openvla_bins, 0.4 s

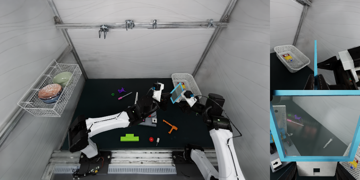R 281 60 683, -53 -33 78, 70 -69 19, 60. L 192 28 622, 81 -47 34, 52 33 -78, 10. Camera 862, -1 -65 -76

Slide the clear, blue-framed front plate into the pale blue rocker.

128 128 128 128 128 128 65 128 128 128 128 128 128 0
